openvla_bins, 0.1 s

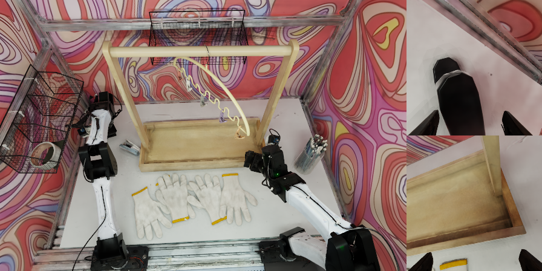R 216 85 963, -12 -28 95, 95 24 19, 93. L -480 -19 1162, -46 37 81, -48 -87 13, 67. Camera 987, -1 -55 -83

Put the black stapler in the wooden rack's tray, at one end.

128 128 128 128 128 128 255 128 128 128 128 128 128 182
